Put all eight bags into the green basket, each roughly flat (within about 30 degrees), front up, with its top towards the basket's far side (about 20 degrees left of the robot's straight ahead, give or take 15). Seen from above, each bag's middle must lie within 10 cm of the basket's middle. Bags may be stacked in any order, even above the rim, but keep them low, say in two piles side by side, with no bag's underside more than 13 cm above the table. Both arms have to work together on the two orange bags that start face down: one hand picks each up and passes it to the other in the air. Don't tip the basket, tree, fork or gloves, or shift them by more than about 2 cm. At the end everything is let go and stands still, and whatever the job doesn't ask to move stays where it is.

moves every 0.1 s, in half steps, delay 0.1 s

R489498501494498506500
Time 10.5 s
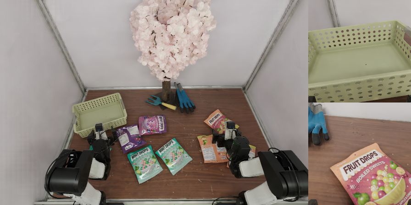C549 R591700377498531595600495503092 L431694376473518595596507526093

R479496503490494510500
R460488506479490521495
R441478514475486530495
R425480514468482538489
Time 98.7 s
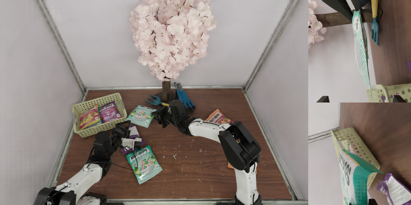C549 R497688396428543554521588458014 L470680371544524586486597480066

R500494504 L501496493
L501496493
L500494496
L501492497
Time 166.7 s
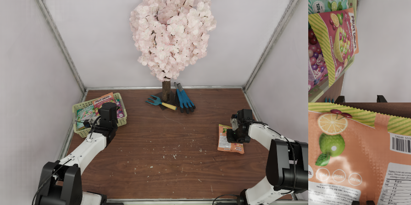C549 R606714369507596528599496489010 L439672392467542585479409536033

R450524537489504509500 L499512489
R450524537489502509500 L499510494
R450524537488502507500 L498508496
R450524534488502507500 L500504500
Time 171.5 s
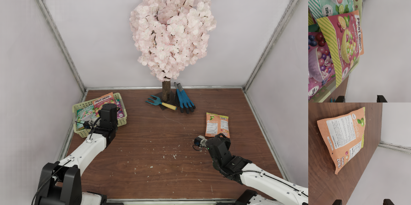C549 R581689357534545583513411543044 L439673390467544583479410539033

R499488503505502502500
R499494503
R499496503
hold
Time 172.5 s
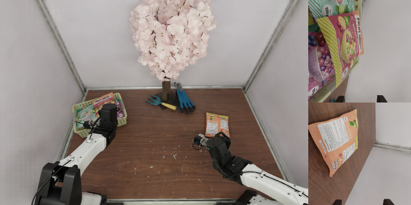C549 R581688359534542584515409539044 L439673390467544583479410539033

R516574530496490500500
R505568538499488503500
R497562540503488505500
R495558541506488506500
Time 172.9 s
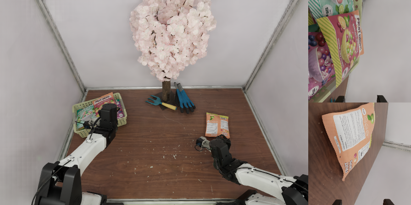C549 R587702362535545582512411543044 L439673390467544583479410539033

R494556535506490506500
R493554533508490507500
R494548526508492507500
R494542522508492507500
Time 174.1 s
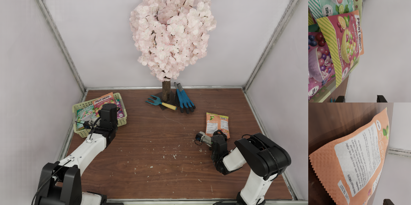C549 R591713379533540585516408537044 L439673390467544583479410539033

R501524515489492497500
R500520504488492500500
R499514498488492500460
R499510498488492500460
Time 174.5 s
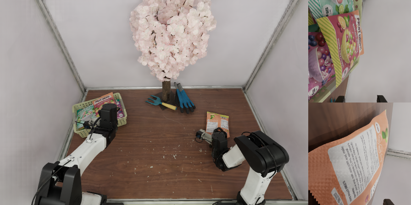C549 R591714381533540585515408538033 L439673390467544583479410539033

R499498498493494499477
R498488501496496500492
R498476501496496500492
R497466504498496501492
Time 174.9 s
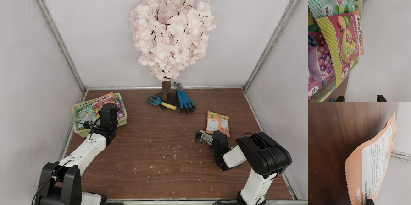C549 R591714380532544584513410542009 L439673390467544583479410539033

R498436505
R498412508
R499394510
R498390508
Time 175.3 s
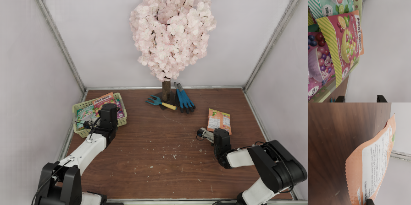C549 R591704380532543585514410540009 L439673390467544583479410539033

R501434502495496498492
R503476496489496497492
R503508494488496495492
R503510496492496498492
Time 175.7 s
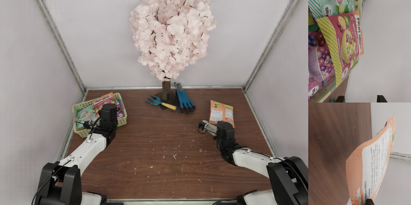C549 R591693380532543585514410540008 L439673390467544583479410539033

R502498504
R501492506
R499492507
R499492507
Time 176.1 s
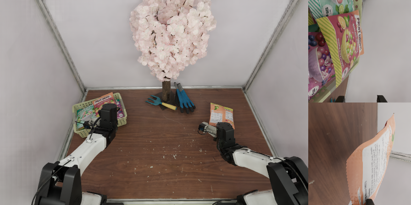C549 R591694380532544584513410542008 L439673390467544583479410539033

R498490505
R498490505
R497490504
R497490504
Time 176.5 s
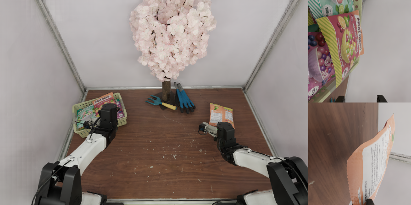C549 R591694380530544584513410542008 L439673390467544583479410539033

R500490504
R500490504
R500490504
R499490503
R499490503
R499492503
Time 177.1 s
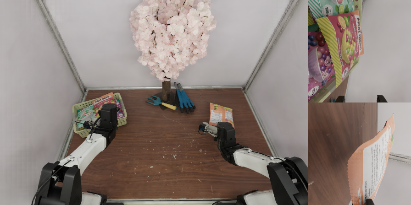C549 R591693381530544585513410542008 L439673390467544583479410539033

R499496503
hold
hold
hold
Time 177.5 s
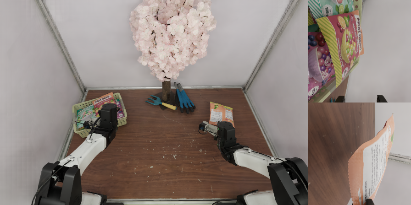C549 R591692381530543585513410541008 L439673390467544583479410539033

hold
R495490487502494499493 L508494493501508502500
R487476473506486499493 L514486488502516504500
R478458455511474499493 L527476478504528507500
R471458438511466499493 L536468471508538510500
R470476441504466495493 L535474469505538509500
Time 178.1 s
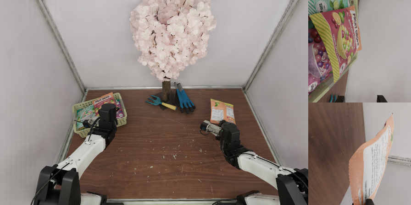C549 R589682377523533591512406531008 L441669389473541587485409538033

R465484440503462494493 L541478471504542511508
R456492437500458491493 L545478470504546511508
R459504443498460492493 L539488472502540512500
R453498444500458491493 L542484468502544512505
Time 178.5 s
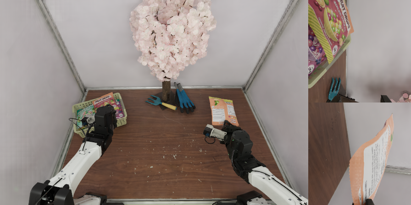C549 R586672370511524597507403523008 L446664386486537592495407537041

R449500444500454491493 L545484466501546515505
R455514452495460491493 L537492468500540512500
R449508453498458492493 L539490463501544513500
R443506454500454491493 L542490461499548514500
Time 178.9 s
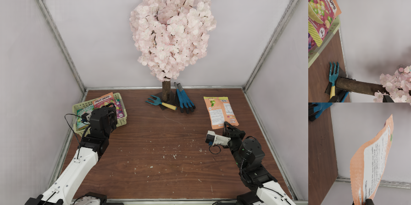C549 R580663361491513599502401513008 L452657382503532595508406532045

R453520464495462491493 L535498467498540513500
R448508464501458493493 L542492463501542513509
R442506466502454492493 L545484462501548515509
R432502467507448492493 L551470456504554516509
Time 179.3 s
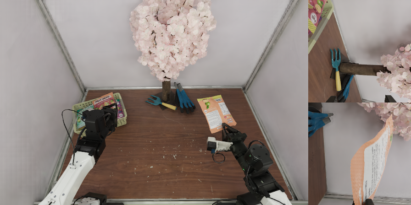C549 R575657356476507597499400507008 L456656378517532593519406529052

R423492467511444491493 L554456452507558517500
R417488473515442494493 L560448451509562516507
R415482478519442494493 L561452448509564516505
R413482486520442496493 L561458446509564516506
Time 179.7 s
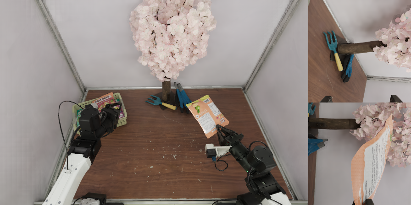C549 R565653352454501589495400498008 L463649374537532587532407520061

R411482492523442496493 L560462444507564517500
R411480496526442497493 L561462441507564517500
R411476496530444500493 L559462442507564517500
R409470497532444501493 L558468443504562516500
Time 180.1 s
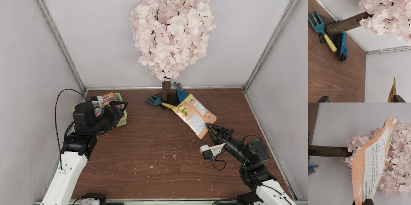C549 R554653354434496575495401490008 L471640368557531576543410504065

R409462497535444501493 L557472441504562516500
R413454500538446502493 L554472441504562516500
R418454500539450504493 L553472439504562516500
R441468492529462502493 L540482448501548511500
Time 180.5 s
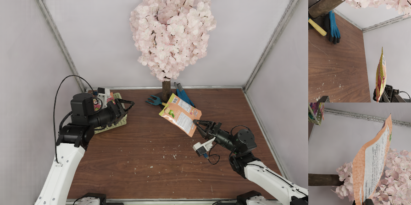C549 R541652358417490555499402480008 L478633363572535560551415488065

R450480491523466501493 L537488448499544507500
R455488493519470501493 L534494449498538505500
R453496501515472499493 L530490456500536504500
R457508501508476498493 L526488460500532504500
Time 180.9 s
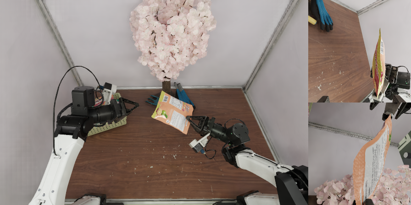C549 R534647359410482540504406467008 L482630359580538547553418477065

R465510499505480497493 L520492466499526503500
R470510499504482498493 L516498471497520499500
R473516501501484497493 L514500472496516497500
R474518503498484496493 L513498477496514497500
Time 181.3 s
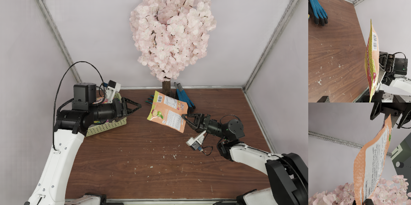C549 R529645360407480530507408461008 L485628356582541540553420472065

R474520503496486497493 L513496479498514496500
R476520502494488497493 L511494483498512496500
R479522500492490498493 L510496481498512496500
R484524500489492497493 L509494484498510496500
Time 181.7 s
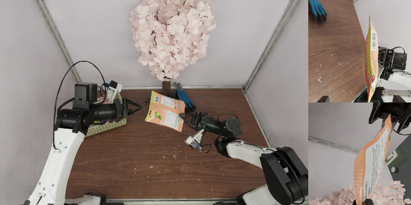C549 R527645361405478524509410457008 L485629356583542537553421471065

R488526502489494497493 L507496484499510494500
R489526504486494496493 L507496484499508494500
R489526504486496496493 L507496484497508495500
R489526504486496496493 L505498488497506495500
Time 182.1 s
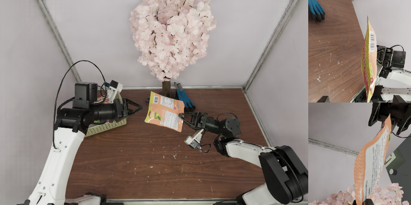C549 R526645360405478523510411456008 L486628355584541535552420469065

R490526503486498496493 L503500489
R493522504487498498493 L502500495
R497516504492500498493 L500502496
R499510503 L499504498
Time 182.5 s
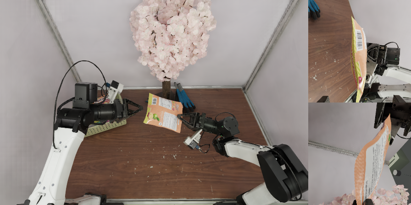C549 R525647361405480523510409460008 L487627354586539533550419469065

R500506500 L497504499
L497504499
hold
hold
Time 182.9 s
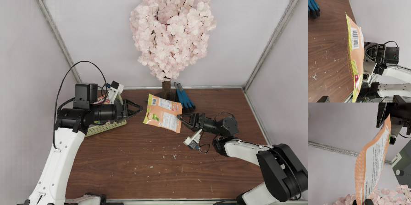C549 R525648361404481523509408462008 L487628353586540533549419469065

hold
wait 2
L506510506498500496500
L513520511496502493500
L527530520495502487494
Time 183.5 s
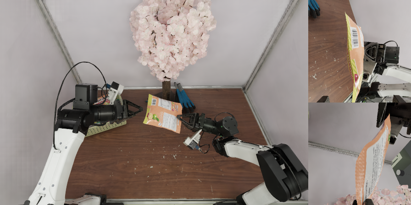C549 R525648361404481523509408463008 L487630354586540532549418471065

L540530526495504482494
R503496501 L554518527500502484493
R501496502 L558504530505502488500
R501496502 L556492531510498492500
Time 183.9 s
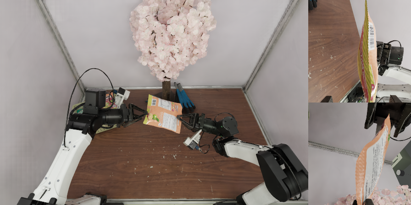C549 R525648361404482523509408462008 L492637355589537528544414474058

R501496502 L547498536507494496500
R501496502 L529504536504492498500
R501496502 L516506533502492499500
L506502527503492501460
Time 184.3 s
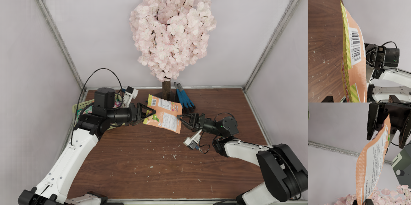C549 R525648361404481523509408462008 L499637357590534528541414471057

L504502520503494501460
L503502519501494502471
L505500513502498499491
L504500511502498499493
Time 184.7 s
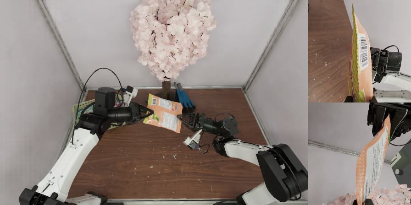C549 R525648361405481524509408462007 L499637358589534530542414472016

L506500511502498499494
L504500507503498501494
R497500495 L501500506503498501504
R496500493 L500500504501500502490
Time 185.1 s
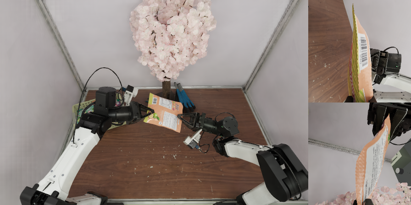C549 R525648362405481525509408462007 L500637359589534530542414472015

R496500493
R496500493
R496498493
R496498493
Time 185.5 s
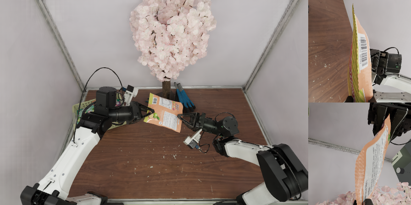C549 R526648362405481525508408462007 L500637360589534530542414472015

R496498493
R496498493
R496498493
R496498493
R498498492500496500534
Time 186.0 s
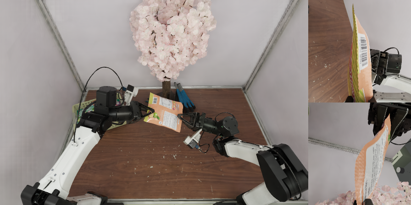C549 R526648362405481526508408462007 L500637360589534530542414472015

R499498494500496500534
R518502492500498500524
R547508506498506501500 L499492494
R567514502496506502500 L493490495504500500490
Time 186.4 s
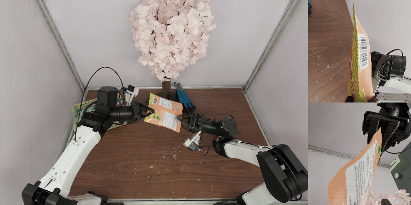C549 R524648359404481519510408461039 L500638360589535530544415472015

R582516500496508502500 L484492500507500505490
R583522509489516501500 L464498506517500518490
R576524518481524503500 L448500513525502529490
R569530535471534505510 L435508520530502538490
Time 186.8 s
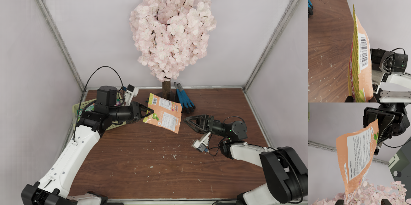C549 R534649358404481522509409461039 L498638360587538531547418467015

R566536550462542505510 L431520520530504543490
R569542567455550504516 L430530514528506546490
R575550578450556505511 L429532512529506548490
R578558583446560505516 L429530512529508548490
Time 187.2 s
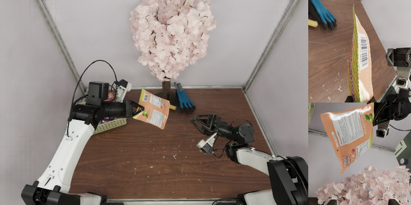C549 R543649361409482538506405470059 L486639365577551539564439453015

R579568585444562506510 L430528514530508547490
R580572584444562506506 L429526516530508547490
R583574580446562505500 L429528516530506547490
R574570569452554504500 L428526519530506547490
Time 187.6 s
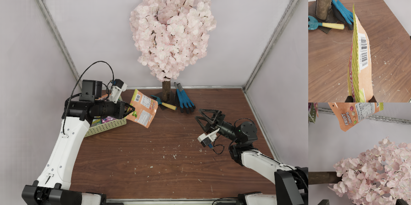C549 R549652368419488557503401484069 L477642368566560545573461445015

R565560556460544502500 L428524519533506548490
R551550543469532501500 L426522520533506548490
R543538533478526501500 L428524519535506547490
R535528526485520501500 L427528517534504545490
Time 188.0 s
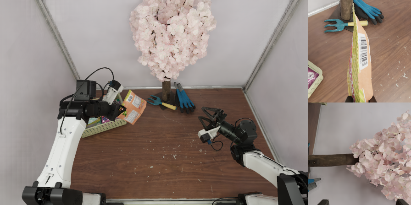C549 R554658373428498569502400499069 L465646372551567554578491438015

R533520523489518501500 L428524519537504546490
R530518522491516500500 L428518523539504547490
R529518520491516500500 L428514526541506546490
R525516516491514500500 L427516529541506546490
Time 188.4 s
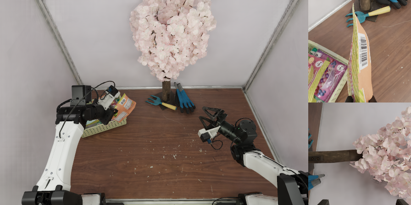C549 R556659374430499572503400501069 L456651374539568562576515436015

R515512510494508501500 L425516530541504546490
R507508505 L428514531544504547490
R504504503 L429512532544506547490
R500504500 L427508533547506547490
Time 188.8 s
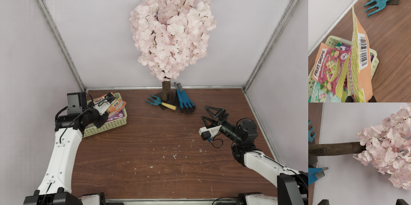C549 R558660376434500575503400503069 L444658377524565572566544439015

L428506535547506547490
R497504499 L428506535547506547490
R497504499 L430502534549506548490
R497504499 L430500534549506548490
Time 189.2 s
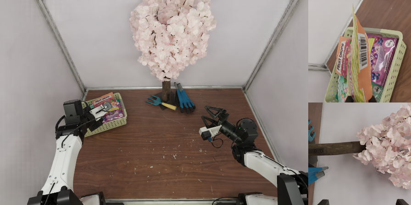C549 R558660376434501575503400503069 L435663380514558580553564444015

L430498534550506550490
L432492535552506549490
L433494537552506549490
L455488530540506535490
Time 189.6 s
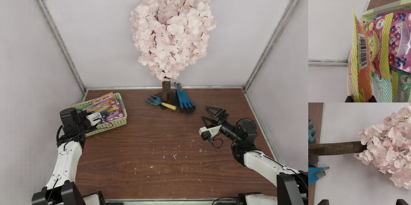C549 R558660376434501575503400504069 L424669383504546589534583456015

L462488526538508532490
L467482523537510530490
L465488519536508528490
L477492513527506520490
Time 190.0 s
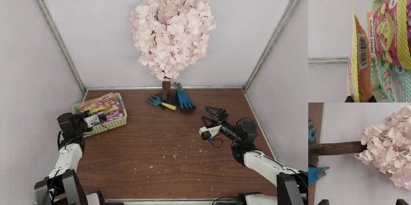C549 R558660376434501575503400504069 L416671387499534594519593467015

L485488510526506518490
L487482509525508516490
L483488507521506513490
L483496502517504511490
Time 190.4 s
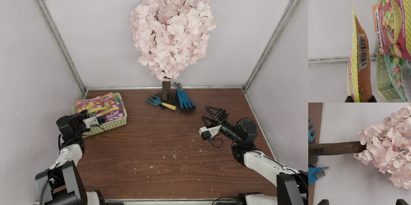C549 R558660376434501575503400503069 L413672389498526597509596475015

L487498501517504511490
L489498501516506509490
L491498500516504507490
L491496500515504506490
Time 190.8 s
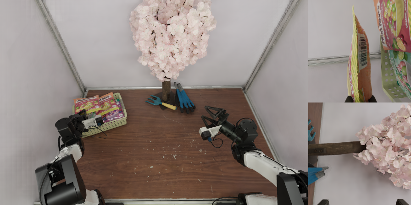C549 R558660376434500575503400503069 L410674390497521598502598479015

L496492497512504505490
L500492496510504501490
L501494493506502499490
L501496493505502497490
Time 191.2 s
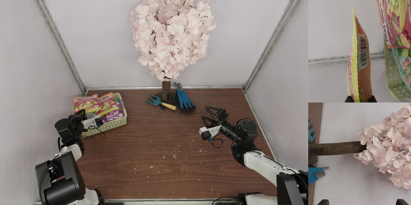C549 R558660376434501575503400504069 L409673391497518598499598482015

L501500493
L501500493
L501498493
L503498496
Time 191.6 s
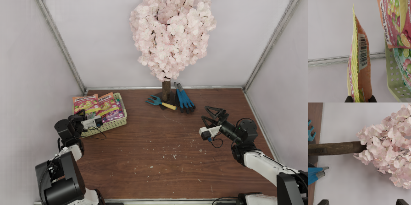C549 R558660376434501575503400504069 L409673390498517599499599483015

L502496499
hold
hold
hold
